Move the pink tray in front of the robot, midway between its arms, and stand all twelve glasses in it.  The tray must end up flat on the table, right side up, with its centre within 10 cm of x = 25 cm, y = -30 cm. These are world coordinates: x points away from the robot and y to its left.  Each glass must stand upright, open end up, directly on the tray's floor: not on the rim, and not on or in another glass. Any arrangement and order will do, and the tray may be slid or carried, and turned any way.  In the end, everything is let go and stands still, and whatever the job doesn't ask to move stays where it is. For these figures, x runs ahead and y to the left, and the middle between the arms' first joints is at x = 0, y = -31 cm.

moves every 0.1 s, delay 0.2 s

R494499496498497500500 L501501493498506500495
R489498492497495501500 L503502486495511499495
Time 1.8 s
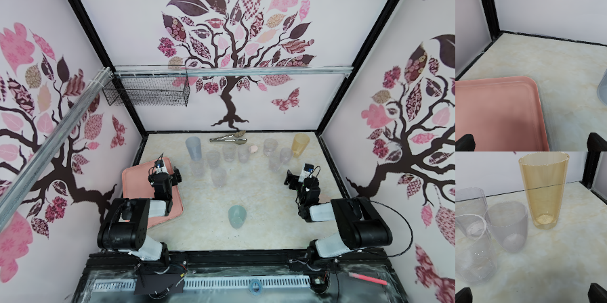C551 R585697373511530595599507486091 L420695375473533591596501528091

R475494481493488501500 L507502471490524500492
R462491472490482502500 L511499462487534500492
R450493463486476501500 L517503454484542502492
R445501456480473500500 L526513449480548503492
R440510449474470497500 L533522446477551504492
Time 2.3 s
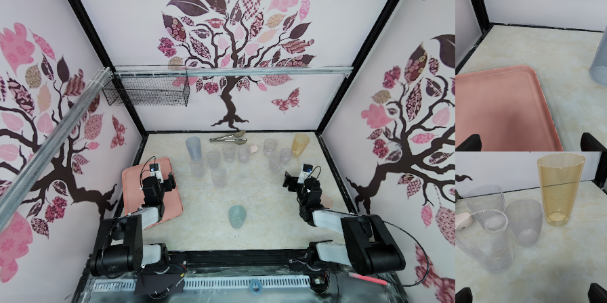C551 R577690367498533595600509499091 L417692365491540591600502509078

R436510445471467494500 L534519446477551504492
R433504441471465491500 L534510447481550505492
R433503437472464488500 L532506445483549505492
R435502433473464485500 L531507440484550506492
R438500433475465482500 L530508436483550507492
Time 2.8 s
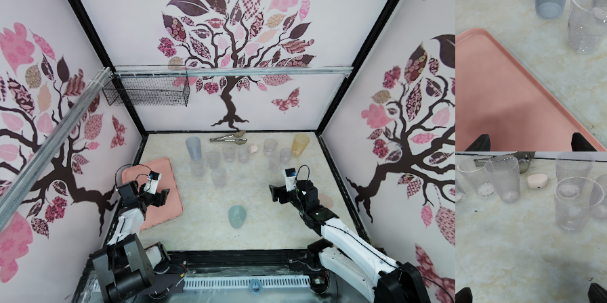C551 R553687350466553578593507536091 L421698350526563574593505463064

R442498435479466480500 L529506432484551508492
R445496439482467478500 L528503430486551509492
R456497447487472479500 L522502440489542508492
R465495456491476480500 L518501450491533506492
R480494470495484486500 L513499465493521502492
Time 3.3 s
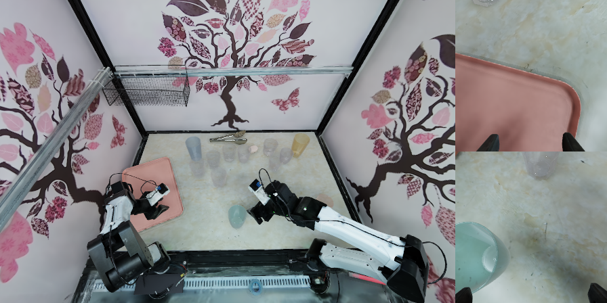C551 R521685322451580534561504579091 L427701330547580536554506416048

R489495480497489489500 L509496478495513500492
R499498489498494492500 L507495486496507498494
R502498495499497495500 L506494491497504497500
R503497497500499497500 L506494492497502497500
R502496498 L507494493497502496500
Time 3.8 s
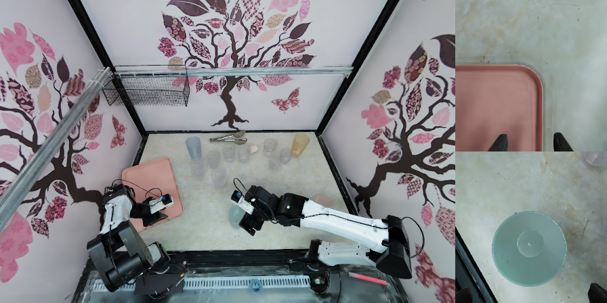C551 R515684314456587523549501587091 L429702323548584525539505408037

R501496498 L506495493497501497500
R501495499 L505496494497500497500
R501496499 L504498496498500497500
R500497500 L503498498
hold
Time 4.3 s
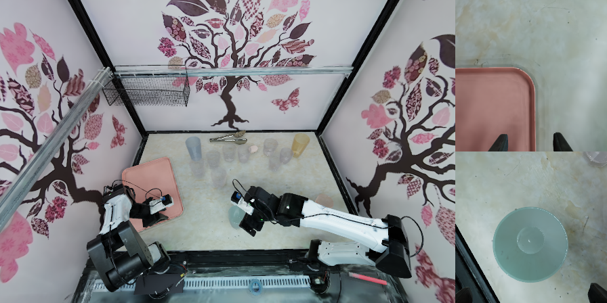C551 R515683314458588523548500588091 L430701321550584522537502407037

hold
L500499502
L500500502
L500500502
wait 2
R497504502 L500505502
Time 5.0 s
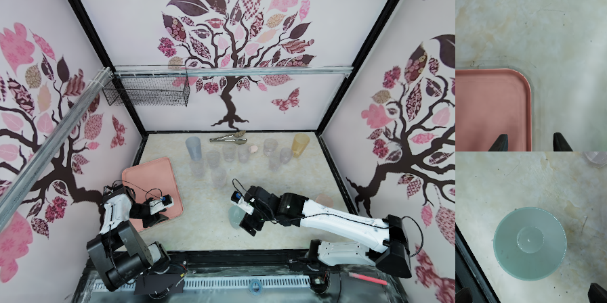C551 R515683314458588523548500588091 L431701321551583521536501407037

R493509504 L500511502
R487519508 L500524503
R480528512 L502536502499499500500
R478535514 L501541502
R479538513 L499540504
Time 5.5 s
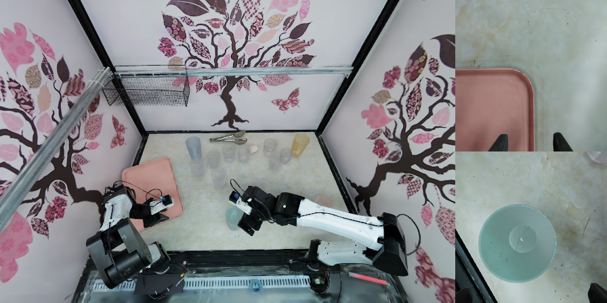C551 R513685315459588523548500588091 L431704321552583521537501407037

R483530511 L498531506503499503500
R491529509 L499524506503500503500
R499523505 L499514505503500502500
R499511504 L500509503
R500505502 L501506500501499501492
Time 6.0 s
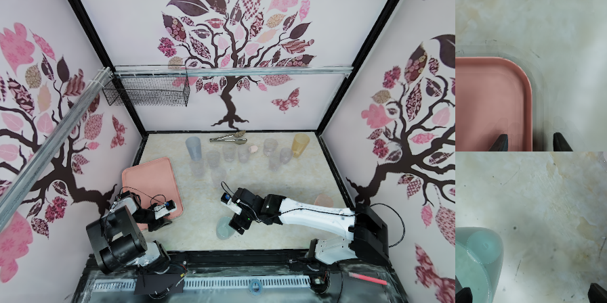C551 R506697318459588522548500588091 L430716322552583521537500407037

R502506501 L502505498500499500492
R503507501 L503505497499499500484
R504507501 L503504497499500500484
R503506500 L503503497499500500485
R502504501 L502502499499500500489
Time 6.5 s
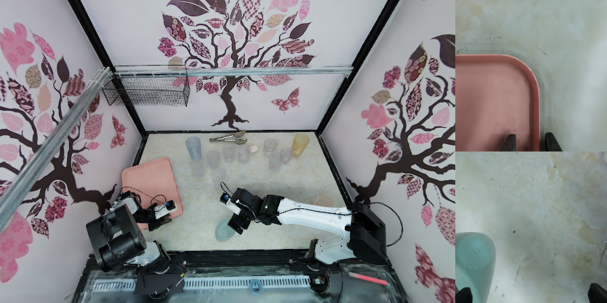C551 R505697319458588523548500588091 L430717322551583522538502407020

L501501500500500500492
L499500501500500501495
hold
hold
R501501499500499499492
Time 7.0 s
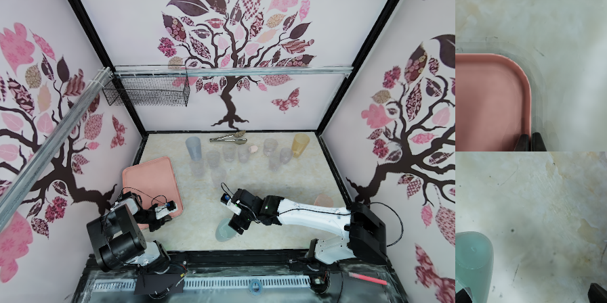C551 R505698319458588523548500588091 L431718322551583522538501408005

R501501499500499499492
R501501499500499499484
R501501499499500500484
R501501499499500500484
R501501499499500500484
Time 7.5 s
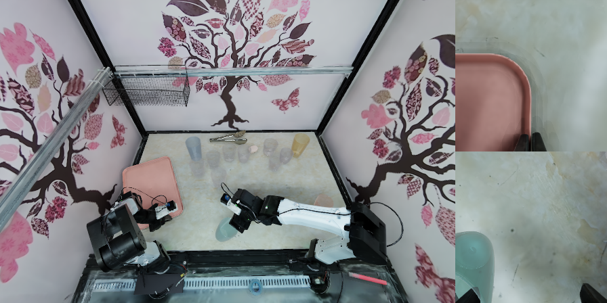C551 R505698319458588523547499588074 L431718322551583522538501408005

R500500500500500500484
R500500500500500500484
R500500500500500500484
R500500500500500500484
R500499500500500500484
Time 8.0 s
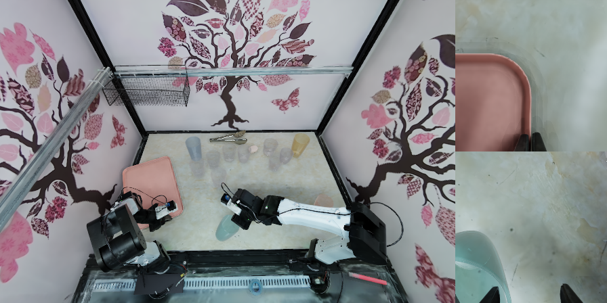C551 R506698319458588523547499588044 L431718322551583522538501408005

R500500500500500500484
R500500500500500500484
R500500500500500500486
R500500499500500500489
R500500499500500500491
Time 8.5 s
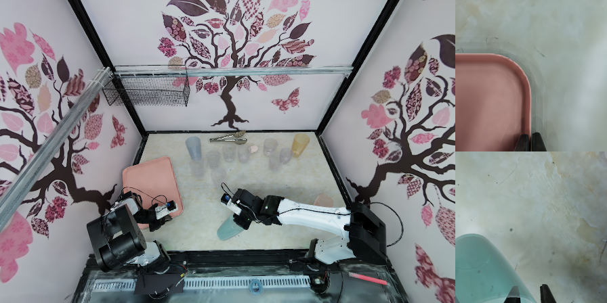C551 R506698319458588523547499588014 L431718322551583522538501407005

R500500499500500500493
R500500499500500500495
R500500499500500500495
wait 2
R503494502500501500493
R507488503500502500493
R519474509499507500493
R531460516500511500493
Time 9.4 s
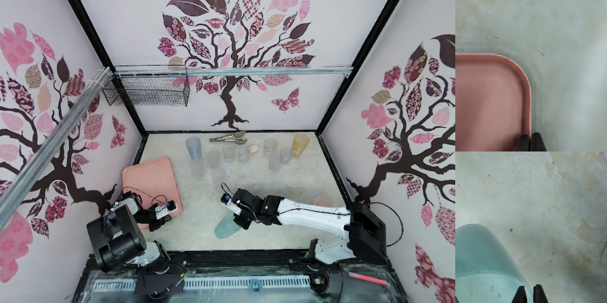C551 R506698319458588523547499588007 L431718322551583522538501407005

R549451526500519500494
R561450532500524500500
R571462536500528500500
R575473537500529500500
R577484538500530500496
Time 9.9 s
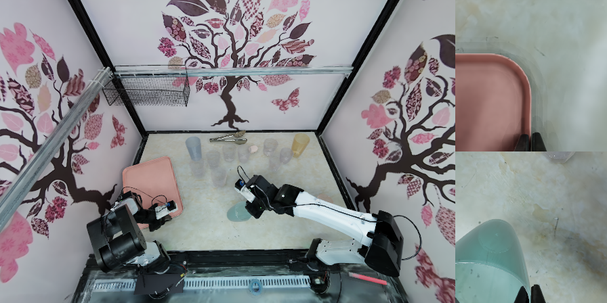C551 R524685331465588532568499574004 L431718322551583522538501407005

R576489538501529500496
R574492538501528501496
R573493538502527501496
R570493538502526501496
R567492539502525501496
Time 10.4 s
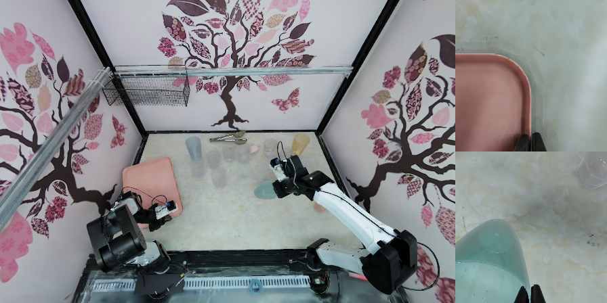C551 R555682347483589543592499539004 L431718322551583522538501407005

R555490539503521502496
R546485538506518502496
R530484531507512502496
R520484526507508502496
R509484519507504501496
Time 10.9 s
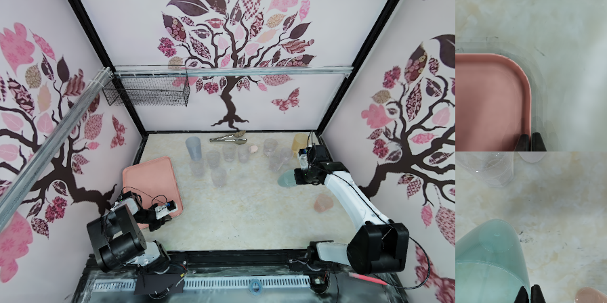C551 R582685359500591542600498504004 L431718322551583522538501407005

R503484515507502501496
R500485513506500501496
R500485513506500501496
R500485513506500501496
R500485512506500501496
R500488510505500501496
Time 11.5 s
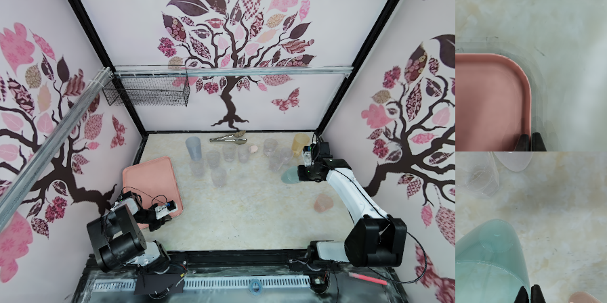C551 R585684361502590543600498501004 L431718322551583522538501407005

R499493507504500501496
R499497503
R499498501
hold
hold
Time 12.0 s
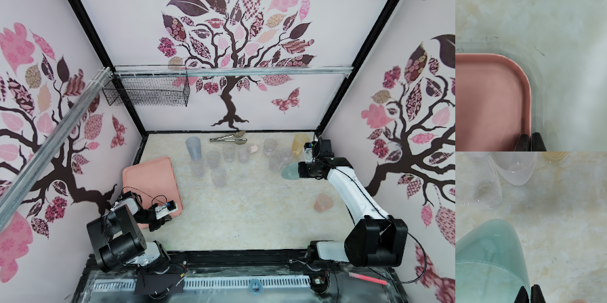C551 R585681364501588547600499501004 L431718322551583522538501407005

hold
L500497500
L501494499
L501486499
L501478499
L513480501501495498496
L525486504503491498496
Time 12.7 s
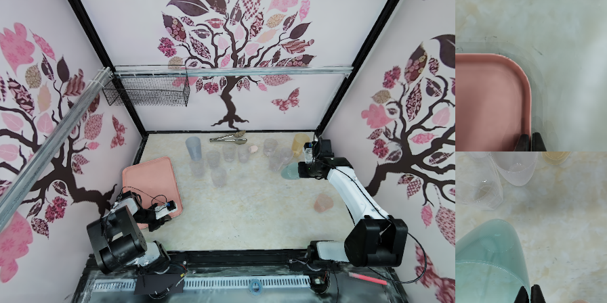C551 R584681364501588547600499501004 L430716321550584520537500407005

L539492506503486497496
L547496509503482496497
L547497516503478495497
L546496521503474495497
L544495526502471494497
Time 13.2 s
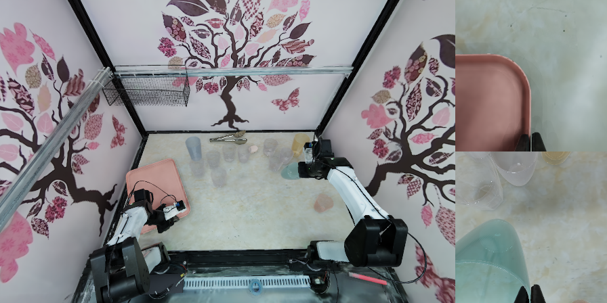C551 R584681364501588548600499501004 L443713319547585524543502410004

L545495528502468493497
L546494530502465492497
L548493532503462492497
L551492535503459491497
L554489538504455491497
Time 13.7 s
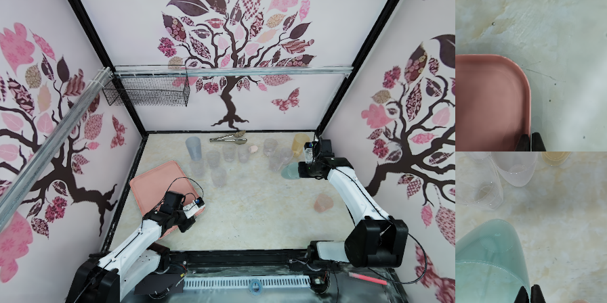C551 R584681364501588548600499501004 L462713322539586533560503420004

L555484540506453489497
L556482539507453487497
L554480536509456486497
L553482533508459486497
L553483527508463487497
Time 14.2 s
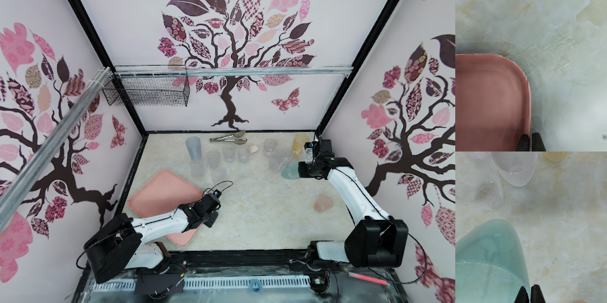C551 R584681364501588548600499501004 L480716329518588544586508450004

L552486522506467488497
L554488516505472489497
L557488515505475489497
L562488514505479489497
L566488512505483489497
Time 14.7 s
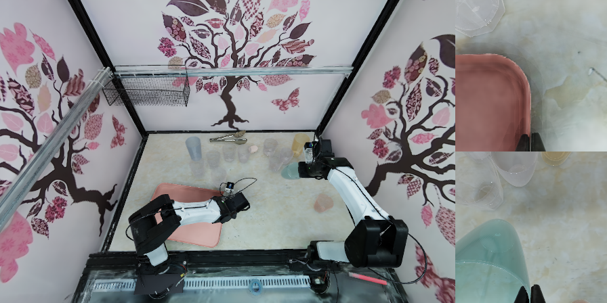C551 R584681364501588548600499501004 L500714337499585552599509487004

L569489510505487489497
L571489508505490489497
L572490505505493490497
L571490504504495490497
L566491502504497490497
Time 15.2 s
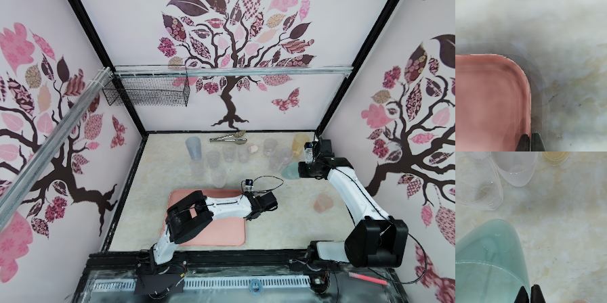C551 R584681364501588548600499501004 L521714339494585553600509498004

L559491501504498491497
L549492500504498491497
L543493500504499491497
L530500501503498491497
L523507503503498491497
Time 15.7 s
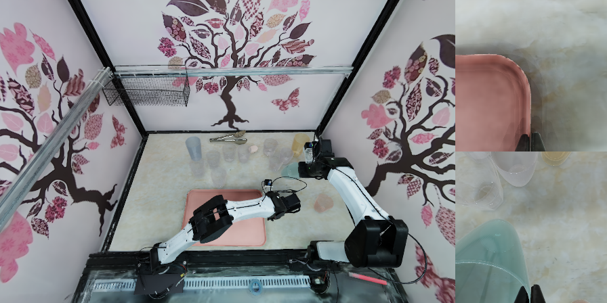C551 R584681364501588548600499501004 L542713339494584553600508498004

L519509505504498491497
L519509506504498490497
L520506506504498489497
L521503505504498488497
L522501505504498488497
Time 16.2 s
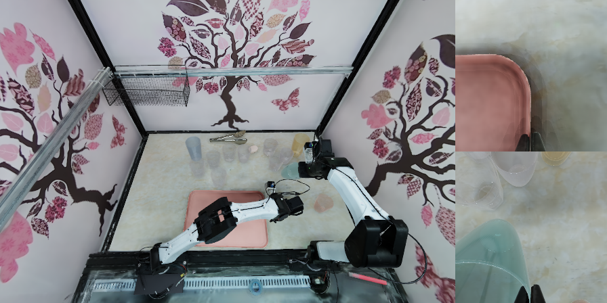C551 R584681364501588548600499501004 L542716338492584553599511497004

L522500505504498488497
L522500506504498487533
L522500505504498487533
L520500505503499489523
L513500503502500494500
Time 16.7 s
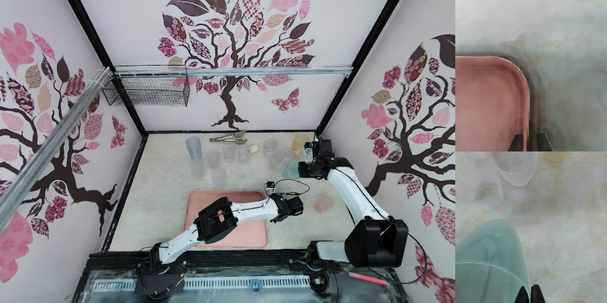C551 R584681364501588548600499501004 L544717339494584554600507499024

L508500502501501497500
L504501501
L503494500
L502487499
L497479501
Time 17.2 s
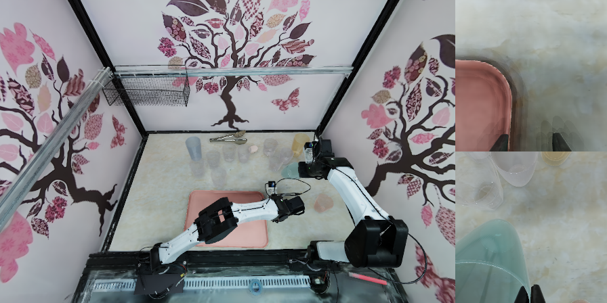C551 R584681364501588548600499501004 L547717340500583556600500500036

L492471503499502500500
L474466509498504501540
L458458514497506501540
L439451521496508499536
L433448528496509496516
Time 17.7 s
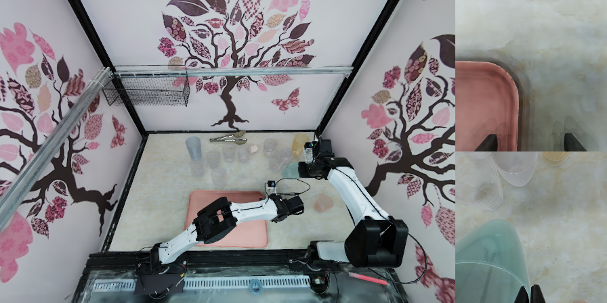C551 R584681364501588548600499501004 L543715340498583556600503498065

L429453527496511495508
L430460524496513495500
L431466521496514496500
L431469519496515497500
L432470521496516497500
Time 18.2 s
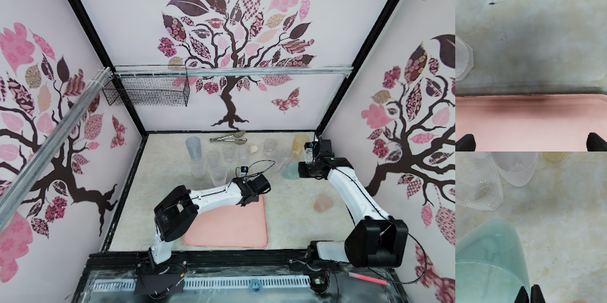C551 R584681364501588548600499501004 L511701349500586551600504494090

L432471522496518498500
L433473527495520498500
L435476530494523499500
L440481534492526501500
L447482537491529501500
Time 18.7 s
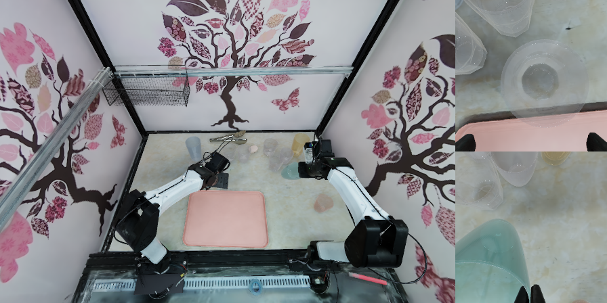C551 R584681364501588548600499501004 L475692363505589546599502485090

L463482538492530500500
L473490532491529500500
L486495517492525500500
L495495508494520499500
L502493499496515497500
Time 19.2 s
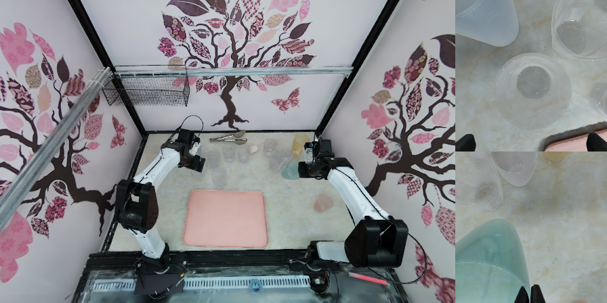C551 R584681364501588548600499501004 L453689381509593535593504464090

L504491497498510496500
L504491496499507496500
L503491497499504495500
L504491498499503495500
L504490499500503495500
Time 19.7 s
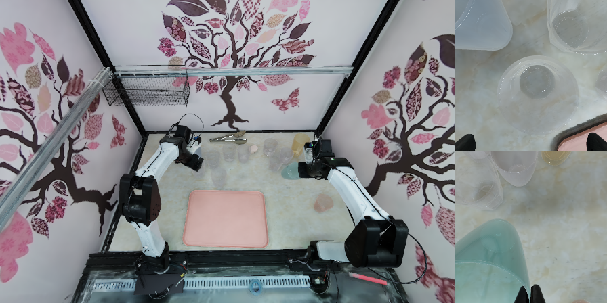C551 R584681364501588548600499501004 L453690381511595530589504454090

L503492500500502496500
L503495499500502497500
L502497499
L501498499
L500498500
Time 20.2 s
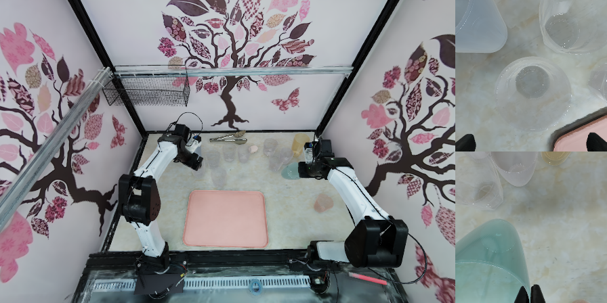C551 R584681364501588548600499501004 L454688380516594529588500452090

L499498500
L499498500
L499498500
L499498500
L499498500
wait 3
R496500496499498500497
R492500492498496500497
R481500479495489499497
R471501467492483498497
R457501451489474496497
R450502441486469495497
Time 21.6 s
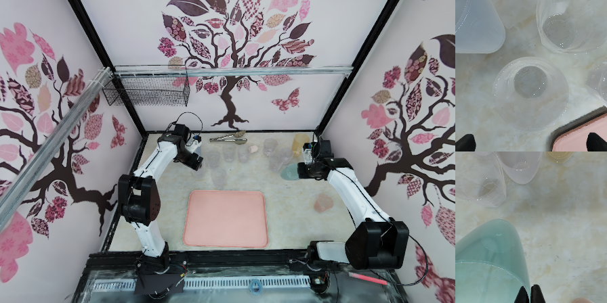C551 R582680362499588547600498505004 L454687380517594529587500451090

R446504433484466493497
R448506430483465491497
R451508428483466489497
R454508428483467487497
R459506431486469485497
